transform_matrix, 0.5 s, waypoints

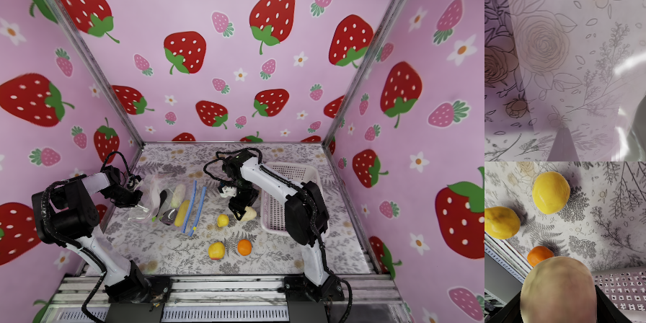R 242 -61 128, -30 2 -95, 80 -54 -26, 65. L 329 425 19, 9 -18 -98, 0 -98 18, 0. Camera -51 -55 796, 64 0 -77, -1 -100 0
right matrix: 0.526 0.798 -0.296 0.242 0.838 -0.545 0.021 -0.061 -0.145 -0.259 -0.955 0.128; gripper: 0.065
left matrix: 0.996 -0.003 0.094 0.329 0.014 -0.983 -0.182 0.425 0.092 0.182 -0.979 0.019; gripper: 0.000

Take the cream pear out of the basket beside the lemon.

right matrix: 0.503 0.766 -0.400 0.242 0.813 -0.576 -0.082 -0.055 -0.293 -0.284 -0.913 0.044; gripper: 0.059
left matrix: 0.996 -0.005 0.093 0.331 0.012 -0.984 -0.178 0.425 0.092 0.178 -0.980 0.013
